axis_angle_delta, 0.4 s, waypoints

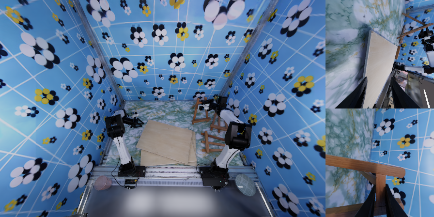R 525 -291 213, 75 52 -40, 42 9 90, 19. L 369 277 81, 2 -86 -51, 3 -51 86, 47. Camera -114 48 905, 64 3 -77, 1 -100 -3

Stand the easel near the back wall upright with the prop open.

right position: 0.3 -0.1 1.4; rotation: -0.27 -0.95 0.15 3.6; gripper: 4.8
left position: 0.0 0.0 0.0; rotation: -0.64 -0.43 0.64 0.6; gripper: 6.0
